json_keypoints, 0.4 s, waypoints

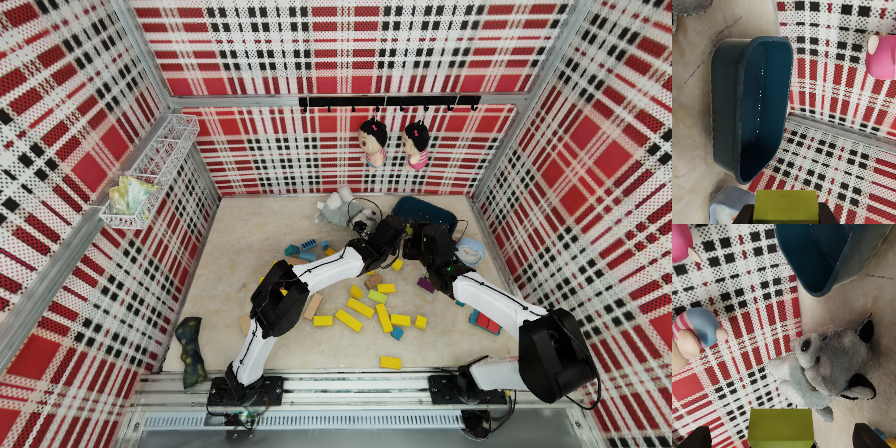R 413 -181 195, 91 14 -39, -41 14 -90, 71. L 427 -141 192, 78 -45 -43, 42 -13 90, 29. Camera -119 52 888, 63 0 -78, 0 -100 -1
{"right": {"points": [303.7, -198.5, 241.6, 431.4, -187.6, 235.8, 394.4, -174.9, 154.0]}, "left": {"points": [332.8, -87.7, 243.8, 437.2, -144.7, 214.4, 416.7, -138.1, 170.2]}}

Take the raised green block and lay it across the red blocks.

{"right": {"points": [304.2, -198.3, 241.6, 420.9, -183.8, 211.1, 405.0, -178.5, 176.8]}, "left": {"points": [332.7, -87.6, 244.6, 434.6, -143.9, 210.0, 419.0, -138.9, 176.2]}}
